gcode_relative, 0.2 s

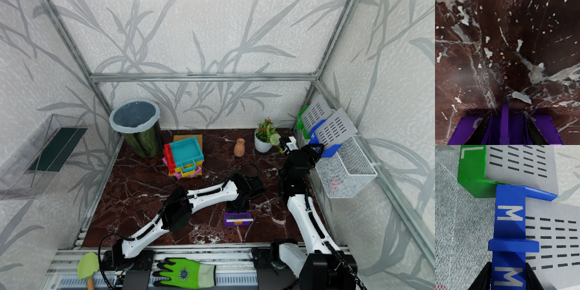R 313 -450 343, 57 -82 3, -3 1 100, 32. L 199 -149 27, 1 0 -100, 3 -100 0, 33. Camera -116 -58 893, 64 -1 -77, -1 -100 0

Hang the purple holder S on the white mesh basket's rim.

T1 G91 G1 X0.4 Y0.9 Z-5.4 A-0.7 B0.2 C-0.2 S17.9
T2 G91 G1 X0.0 Y0.1 Z0.6 A-0.4 B0.2 C0.0 S0.0
